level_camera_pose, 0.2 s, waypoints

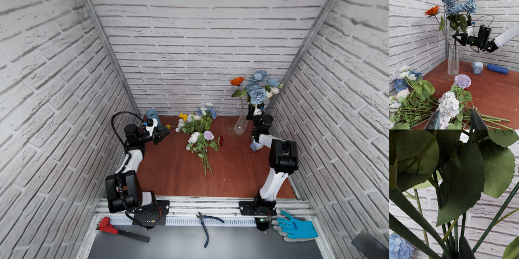R 390 614 701, -18 -17 97, 98 -7 17, 3. L -150 598 472, 92 0 40, 40 -2 -91, 29. Camera 894, 1 78 63, 100 -1 0
R597654425482483597598493517003 L463650368592500540540498409029

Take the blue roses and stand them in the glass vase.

R596664428472495596596499528000 L463650368592500540540498409030
